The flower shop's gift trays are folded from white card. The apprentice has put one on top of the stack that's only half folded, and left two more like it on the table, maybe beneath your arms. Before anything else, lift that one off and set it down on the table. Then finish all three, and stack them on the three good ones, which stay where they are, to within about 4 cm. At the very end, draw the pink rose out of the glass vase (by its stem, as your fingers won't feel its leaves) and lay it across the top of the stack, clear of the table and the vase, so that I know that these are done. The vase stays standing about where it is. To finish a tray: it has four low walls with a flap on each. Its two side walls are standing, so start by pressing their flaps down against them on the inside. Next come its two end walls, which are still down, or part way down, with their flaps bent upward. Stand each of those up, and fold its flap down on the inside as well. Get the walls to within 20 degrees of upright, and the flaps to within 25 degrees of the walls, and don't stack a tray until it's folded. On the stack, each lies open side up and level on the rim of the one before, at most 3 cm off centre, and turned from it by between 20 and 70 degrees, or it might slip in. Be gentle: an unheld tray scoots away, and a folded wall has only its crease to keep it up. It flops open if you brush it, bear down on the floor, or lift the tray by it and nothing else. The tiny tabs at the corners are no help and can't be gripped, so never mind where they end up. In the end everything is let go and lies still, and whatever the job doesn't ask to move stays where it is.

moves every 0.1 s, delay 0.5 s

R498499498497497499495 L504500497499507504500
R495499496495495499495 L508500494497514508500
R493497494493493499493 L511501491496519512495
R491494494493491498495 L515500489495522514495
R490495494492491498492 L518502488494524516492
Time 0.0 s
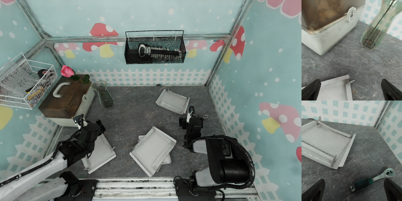C550 R567677363528539588595474482094 L411661338465550579586483549093

R489496494491490498495 L519503487494525517492
R488497492490490498493 L519505485493525518492
R488497491490490497495 L520507484493525518494
R487497490490490497492 L521507483492525518492
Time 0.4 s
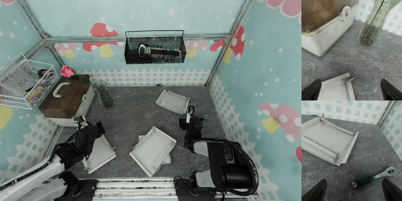C550 R565677361523543587595473488086 L413661337472549583592490537089

R486497489490490497495 L521508481492524518494
R485497488490490498493 L521508480493524518493
R483496488490490498495 L521506480493524518495
R482495487490490498493 L522503481494524517493
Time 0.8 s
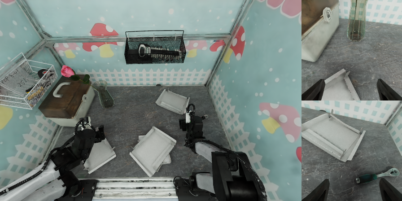C550 R562675359515550585595470500076 L420659333488549586599505511076

R482495487490490498495 L523501481494524517495
R482495486490490498493 L525497481495524516493
R482495485490490498495 L525496481496524515500
R482495485490489498492 L525497480496523515494
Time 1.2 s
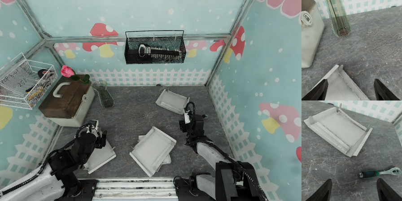C550 R559675356510556582595469509068 L426661329499553585598519489068

R482494484490489498495 L525498480495523515500
R482493484490490498493 L525499480495523516493
R481493483490490498495 L525498480495523515495
R481493483490490498492 L525498479495523515493
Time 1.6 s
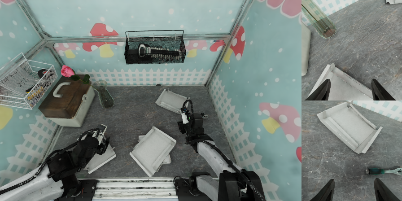C550 R553673353504563577593469521060 L434661323511558581588532465059

R482494483490490498495 L525498479495523515495
R482493483490490498493 L525498479495523515493
R482493482491490498495 L525499479495523515495
R483492482491490498493 L525499479495524515493
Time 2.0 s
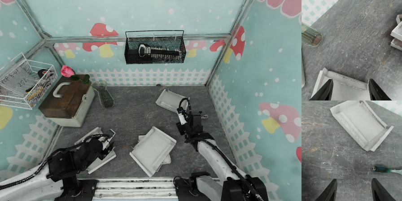C550 R548672350498570571590470532052 L442661318520563575572542445051

R483493482490490498495 L525498478495524514500
R483492483490490498493 L525497479495524514494
R483492483490490498495 L524498478495524514500
R484496482489490498500 L524499479495524515500
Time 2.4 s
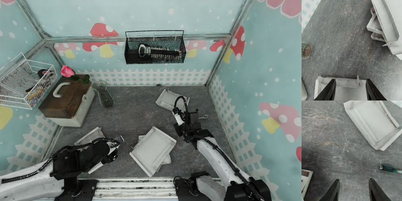C550 R542670346493576564586471543043 L451662312526571565550548428043

R485498481489490498500 L523499478495525515500
R485497481489490498500 L522499479495525515500
R485496482489490498500 L520499479495525515500
R485496483489490498500 L519499479494525515500
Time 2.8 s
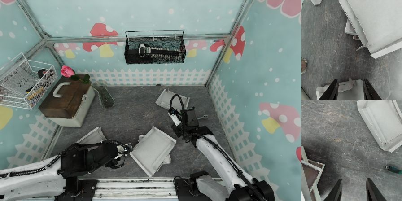C550 R536668342489581557580474554035 L461662306530579554522549416035

R486496483489490498500 L518500479494525515500
R487497483489490498500 L517500479494525515500
R487496483489490498500 L516501479494525516500
R488496483489490498500 L514501480494525516500
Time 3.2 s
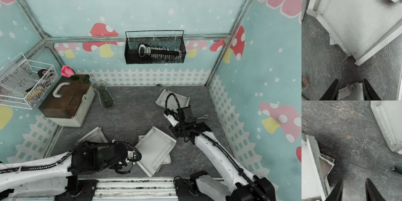C550 R532667339486586549575477562035 L469662301530584545499547412035

R489496484489490498500 L511501482494524515500
R492498486491492499500 L504501485495519513500
R494499487491493499500 L502500486495517512500
R494499487492493499500 L501500486495516511500
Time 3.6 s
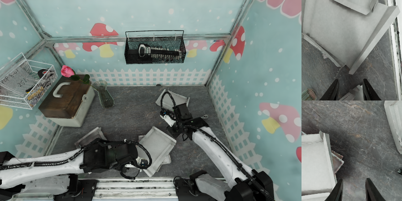C550 R528666336484590541569481570035 L477662297527590535473542413035

R493497489492493499500 L502500487495515511500
R494497490494494499500 L500501488495513509500
R495497490494494499500 L500501488495513509500
R495497489493493499500 L500501488495514510500
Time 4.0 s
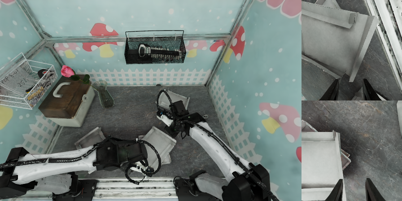C550 R525665334482593533564485576035 L482662293522594527453535419035

R495497490493493499500 L501501488495514510500
R496497491494495500500 L499501490496510508500
R497498491495496500500 L495501491496507506500
R498499491496497500500 L494500492497504505500
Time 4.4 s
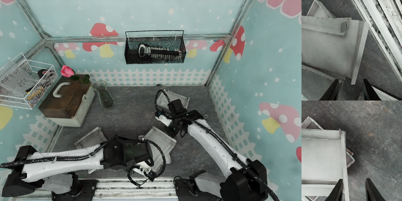C550 R524665333482594528560488579035 L484662292519596522442529424035

R498498493497497500500 L495500493497503504500
R498498494497498500500 L496499494497502503500
R498498495497498501500 L496500494497502503500
R499499496 L497500494498502503500
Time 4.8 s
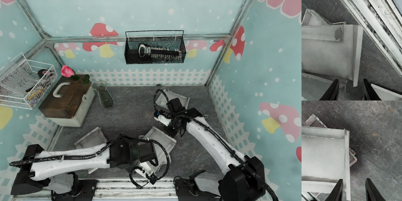C550 R523665332482595524557490581035 L486663290516597519433525430035

R499500497 L498500496498501502500
L498501497
L499500500
hold
